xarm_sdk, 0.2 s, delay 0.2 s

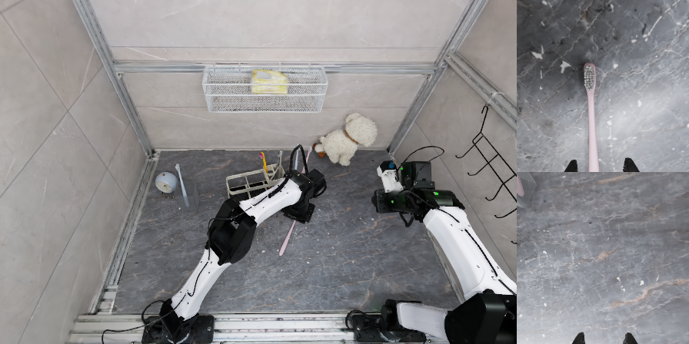R 326 -308 210, 57 5 -82, 9 -100 0, 26. L 339 -66 72, 11 -10 -99, -45 -89 4, 26. Camera -122 86 885, 64 -1 -77, -1 -100 1
right.set_servo_cartesian([325.9, -307.9, 209.8, -179.8, -34.8, 5.0])
right.set_gripper_position(232)
left.set_servo_cartesian([338.6, -66.5, 72.1, 177.8, -8.1, -26.4])
left.set_gripper_position(228)

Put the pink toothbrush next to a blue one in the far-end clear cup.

right.set_servo_cartesian([325.9, -307.9, 209.9, -179.9, -34.8, 5.0])
right.set_gripper_position(233)
left.set_servo_cartesian([330.3, -55.5, 75.0, 178.2, -4.6, -26.5])
left.set_gripper_position(231)
